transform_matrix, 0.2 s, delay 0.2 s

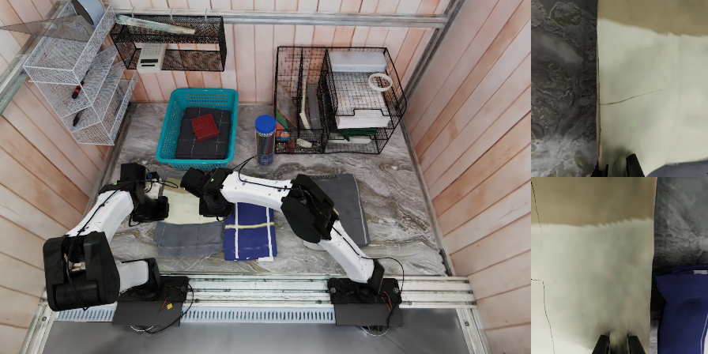R 238 142 32, 20 16 -97, 7 -99 -15, 9. L 218 306 46, 24 -14 -96, 7 -98 16, 9. Camera -182 -14 909, 53 0 -85, 1 -100 1
right matrix: 0.978 0.074 0.197 0.238 0.043 -0.986 0.158 0.142 0.206 -0.146 -0.968 0.032; gripper: 0.009
left matrix: 0.969 0.073 0.238 0.218 0.108 -0.985 -0.138 0.306 0.224 0.159 -0.961 0.046; gripper: 0.009

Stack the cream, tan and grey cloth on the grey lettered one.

right matrix: 0.977 0.092 0.192 0.234 0.047 -0.973 0.227 0.142 0.208 -0.213 -0.955 0.132; gripper: 0.000
left matrix: 0.966 0.101 0.237 0.221 0.142 -0.977 -0.161 0.282 0.215 0.189 -0.958 0.124; gripper: 0.000
